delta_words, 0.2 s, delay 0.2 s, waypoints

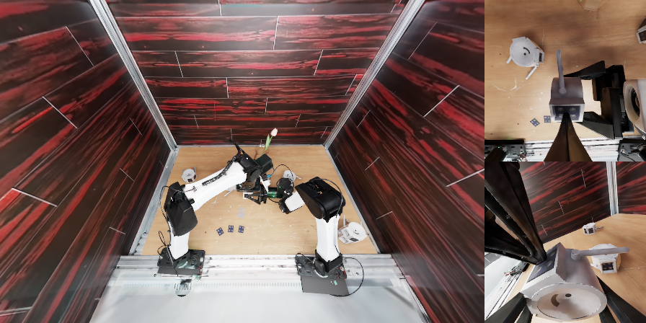R 29 683 351, -100 1 5, 5 40 92, 72. L 23 628 339, 0 98 22, 100 2 -7, 0. Camera 795, 0 78 63, 100 1 0

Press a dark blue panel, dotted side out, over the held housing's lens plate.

R up 1 tipaway 0 close 41 L tipright 1
